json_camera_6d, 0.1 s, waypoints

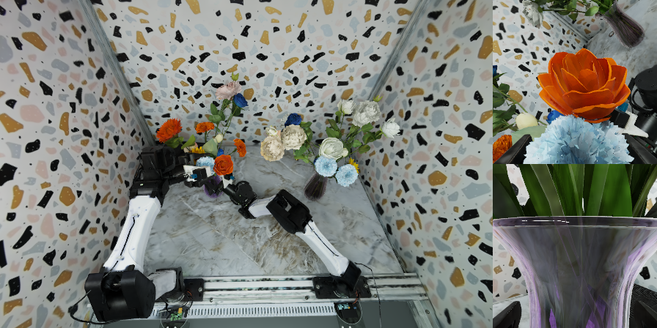R -160 45 918, -78 -62 8, 55 -63 54, 93. L -135 6 714, 80 -24 55, 17 97 18, 71. Camera 881, 1 -64 -76
{"right": {"position": [-0.160, 0.045, 0.918], "rotation": [0.284, -0.470, -0.836, 0.552, -0.633, 0.543], "gripper": 0.093}, "left": {"position": [-0.135, 0.006, 0.714], "rotation": [0.574, 0.055, -0.817, 0.165, 0.970, 0.181], "gripper": 0.071}}

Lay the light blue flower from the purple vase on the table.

{"right": {"position": [-0.161, 0.047, 0.921], "rotation": [0.273, -0.474, -0.837, 0.555, -0.633, 0.540], "gripper": 0.093}, "left": {"position": [-0.134, 0.007, 0.715], "rotation": [0.566, 0.049, -0.823, 0.166, 0.971, 0.172], "gripper": 0.070}}
